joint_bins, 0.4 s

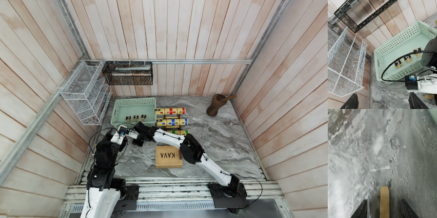R joints 58 153 131 -30 -11 -14, 317 264 22, 15 61 -77, 97 -25 -1, 41. L joints -6 24 34 -24 -9 33, 246 305 271, 97 5 -25, -10 -83 -56, 62. Camera -118 62 904, 63 -1 -77, -2 -100 0

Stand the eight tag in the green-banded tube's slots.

128 130 125 134 128 128 110 128 128 128 128 128 128 169
